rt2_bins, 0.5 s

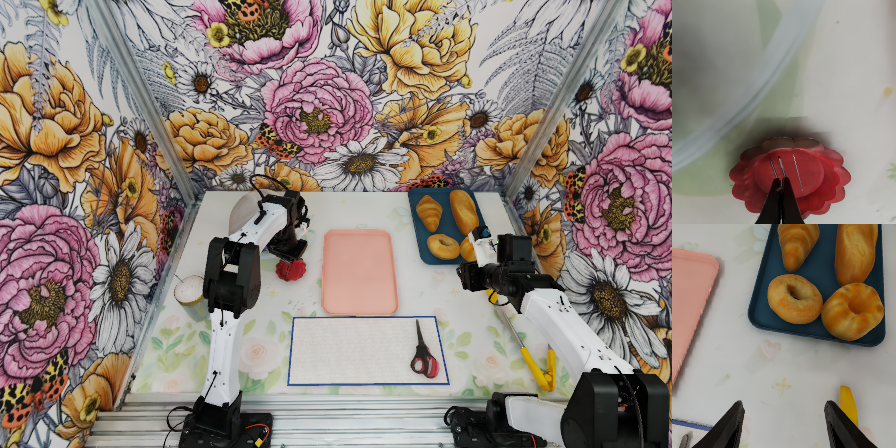R 339 -295 139, 66 11 -75, 17 -99 0, 59. L 442 196 35, 2 1 -100, -42 -91 -1, 2. Camera -131 53 886, 65 0 -76, 0 -100 -1

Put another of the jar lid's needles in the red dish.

0 128 128 128 128 128 128 92 128 128 128 127 129 128 255
